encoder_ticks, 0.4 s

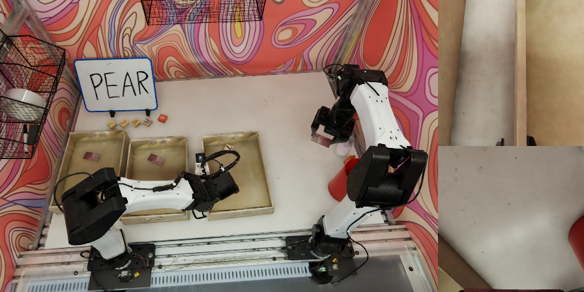R joints -9 96 90 -84 -5 21, 295 -337 175, 1 8 -100, -50 -86 -8, 58. L joints -67 97 52 -30 -35 -65, 212 44 42, 59 4 -80, 6 -100 0, 13. Camera -136 -4 870, 51 -1 -86, -5 -100 -2
1951,3137,3074,1088,1995,2282,58,1284,3153,2638,1708,1655,1307,13

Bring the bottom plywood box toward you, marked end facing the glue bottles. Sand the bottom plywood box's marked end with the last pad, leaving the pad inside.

1951,3137,3074,1088,1995,2282,17,1289,3171,2642,1714,1669,1314,10
